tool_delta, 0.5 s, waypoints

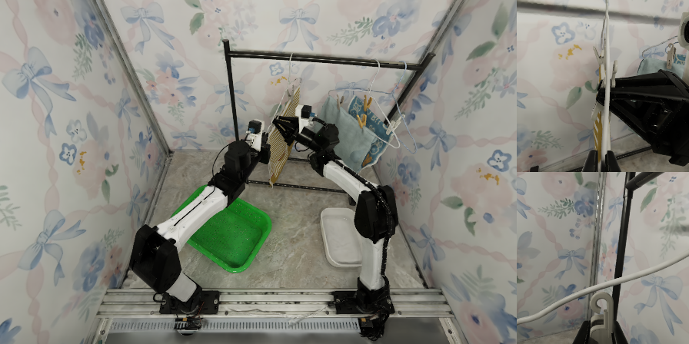R 72 481 632, -86 -30 40, 45 -10 89, 13. L 28 495 559, 44 -2 90, 90 -1 -44, 4. Camera 893, 1 78 63, 100 -1 0

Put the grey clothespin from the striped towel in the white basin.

R526511504499500502487 L500497501501500500497
